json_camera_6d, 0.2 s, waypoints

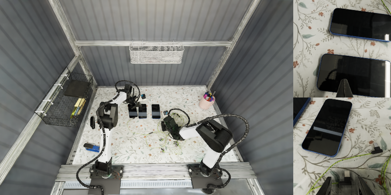R 143 196 965, -21 -16 96, 96 -21 17, 39. L -53 72 1025, 63 41 66, 16 76 -63, 0. Camera 894, -1 -63 -77
{"right": {"position": [0.143, 0.196, 0.965], "rotation": [-0.180, -0.963, -0.199, 0.961, -0.215, 0.172], "gripper": 0.039}, "left": {"position": [-0.053, 0.072, 1.025], "rotation": [0.763, -0.497, -0.413, 0.157, 0.762, -0.628], "gripper": 0.000}}

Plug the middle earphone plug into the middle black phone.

{"right": {"position": [0.145, 0.201, 0.968], "rotation": [-0.185, -0.964, -0.190, 0.961, -0.218, 0.168], "gripper": 0.040}, "left": {"position": [-0.053, 0.071, 1.025], "rotation": [0.762, -0.498, -0.414, 0.157, 0.762, -0.628], "gripper": 0.000}}
